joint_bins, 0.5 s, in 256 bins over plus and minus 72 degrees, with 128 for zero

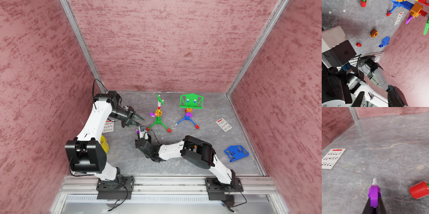R joints 71 132 78 28 39 32, 285 202 70, 82 46 -35, 41 -89 -21, 6. L joints 0 88 84 -87 56 -29, 257 169 267, -1 -82 -57, 51 -49 71, 30. Camera -120 75 863, 63 -2 -78, 0 -100 3

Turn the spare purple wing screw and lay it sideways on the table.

128 137 141 123 128 118 0 128 127 127 129 128 127 85
